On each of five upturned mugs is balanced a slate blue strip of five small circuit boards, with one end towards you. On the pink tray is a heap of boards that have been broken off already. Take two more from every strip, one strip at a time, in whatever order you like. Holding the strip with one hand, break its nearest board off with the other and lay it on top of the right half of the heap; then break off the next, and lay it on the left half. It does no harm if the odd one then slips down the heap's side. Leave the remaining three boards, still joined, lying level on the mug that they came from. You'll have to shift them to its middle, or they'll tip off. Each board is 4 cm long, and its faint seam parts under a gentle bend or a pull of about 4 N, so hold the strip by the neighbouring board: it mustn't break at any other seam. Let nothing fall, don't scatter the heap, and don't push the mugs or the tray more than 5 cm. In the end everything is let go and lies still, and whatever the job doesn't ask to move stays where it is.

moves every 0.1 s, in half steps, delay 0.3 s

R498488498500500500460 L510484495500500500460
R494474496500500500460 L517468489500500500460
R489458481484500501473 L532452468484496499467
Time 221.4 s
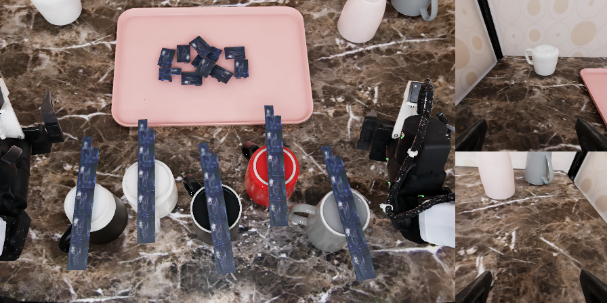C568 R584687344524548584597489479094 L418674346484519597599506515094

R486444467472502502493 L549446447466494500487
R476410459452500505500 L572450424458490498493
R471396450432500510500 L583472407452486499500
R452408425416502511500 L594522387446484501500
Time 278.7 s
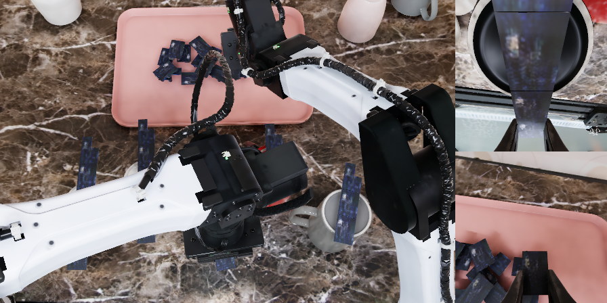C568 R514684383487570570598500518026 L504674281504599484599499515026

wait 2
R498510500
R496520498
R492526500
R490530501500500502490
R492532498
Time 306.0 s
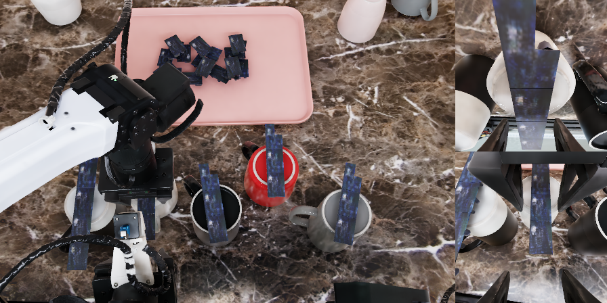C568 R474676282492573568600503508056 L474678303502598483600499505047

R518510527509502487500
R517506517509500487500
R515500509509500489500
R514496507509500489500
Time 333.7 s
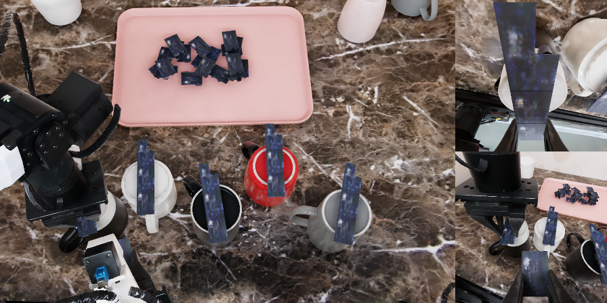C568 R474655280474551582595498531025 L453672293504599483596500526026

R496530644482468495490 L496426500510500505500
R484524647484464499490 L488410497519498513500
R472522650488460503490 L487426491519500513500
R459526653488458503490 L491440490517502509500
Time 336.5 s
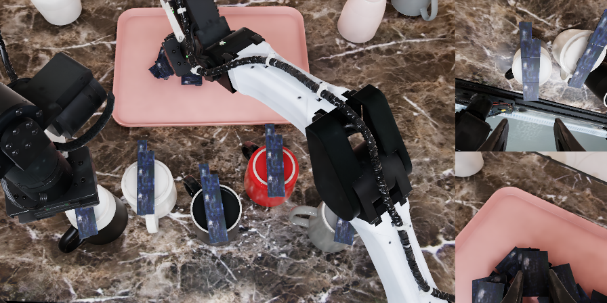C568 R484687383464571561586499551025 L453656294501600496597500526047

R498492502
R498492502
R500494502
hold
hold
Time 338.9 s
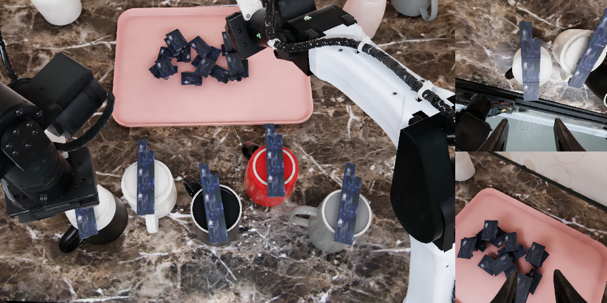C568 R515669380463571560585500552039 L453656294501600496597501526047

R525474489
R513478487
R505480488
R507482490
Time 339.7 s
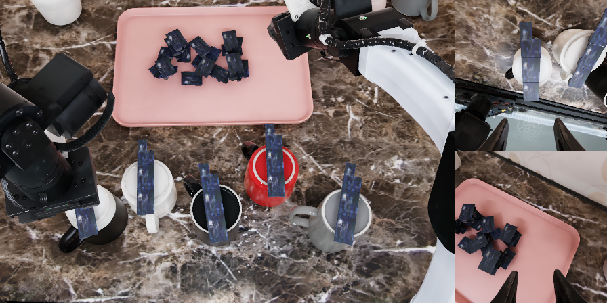C568 R529668378463571560585500553039 L453656294501600496597501526047

R504500496
R502508496
R500508496
R500506498
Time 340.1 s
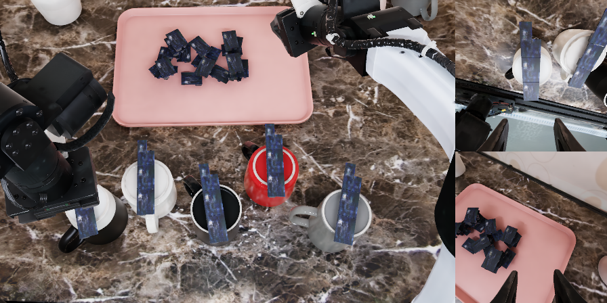C568 R530664378462569562585500553039 L453656294501600496597501526047

R500504498
hold
hold
hold
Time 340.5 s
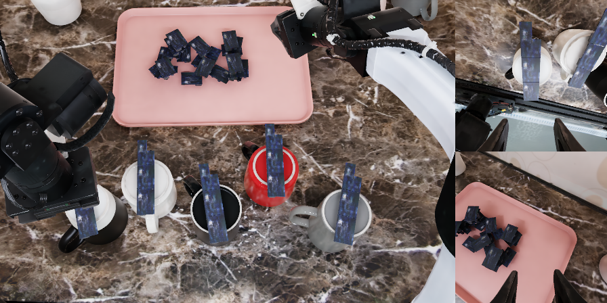C568 R530665377462569561585500553039 L453656294501600496597501526047

hold
hold
hold
hold
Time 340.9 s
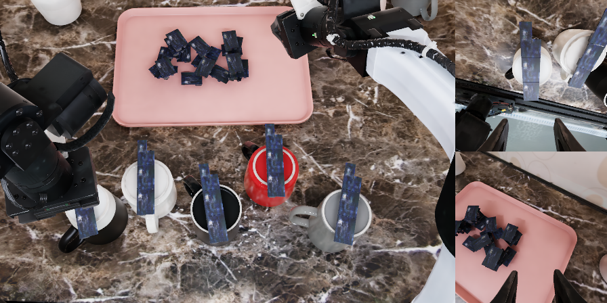C568 R530665377462570561585501553039 L453656294501600496597501526047

hold
hold
hold
hold
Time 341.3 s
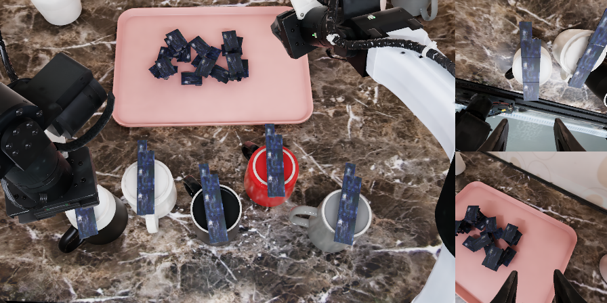C568 R530665377462570561585501553039 L453656294501600496597501526047

hold
hold
hold
hold
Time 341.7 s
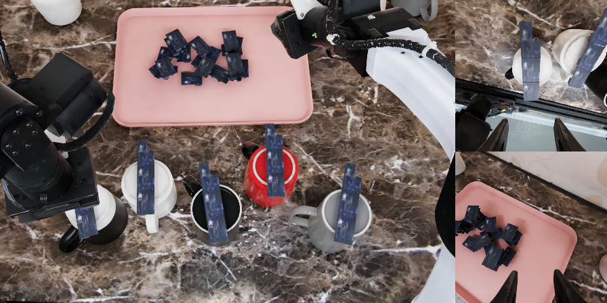C568 R530665377462570561585501553039 L453656294501600496597501526047

done
